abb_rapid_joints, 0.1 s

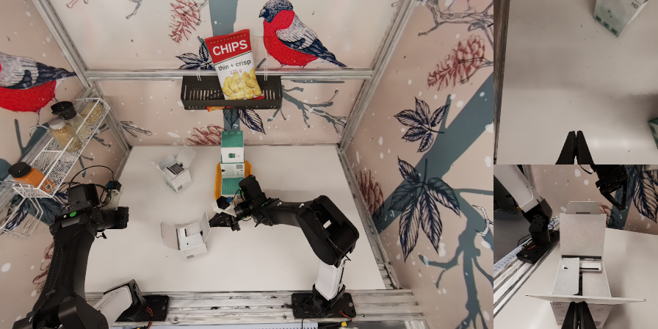R joints 39 105 54 18 -67 -31, 226 68 150, -31 93 -21, 95 32 -1, 0. L joints 23 60 50 -50 13 20, 254 369 160, 52 0 -85, 0 -100 0, 0. Camera -117 -47 874, 64 -1 -76, -2 -100 0
T_ROB_R: MoveAbsJ [38.7,104.9,53.8,17.7,-66.6,-30.7], vmax, fine, tool0;
T_ROB_R: g_MoveTo 0.0;
T_ROB_L: MoveAbsJ [23.1,60.0,49.7,-49.6,12.5,19.6], vmax, fine, tool0;
T_ROB_L: g_MoveTo 0.0;

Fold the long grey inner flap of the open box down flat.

T_ROB_R: MoveAbsJ [43.5,105.6,56.5,24.0,-59.8,-23.5], vmax, fine, tool0;
